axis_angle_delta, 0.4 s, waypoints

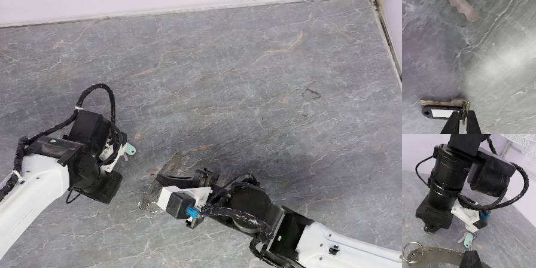R 242 61 175, 50 85 -16, 83 -42 37, 2. L 268 211 29, -3 2 -100, -50 -87 0, 7. Camera 127 3 741, 33 -3 -94, -11 -99 0

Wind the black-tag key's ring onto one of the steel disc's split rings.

right position: 0.0 0.0 0.0; gripper: 0.0
left position: -0.6 0.2 0.0; rotation: -0.52 -0.85 -0.07 6.4; gripper: 0.6
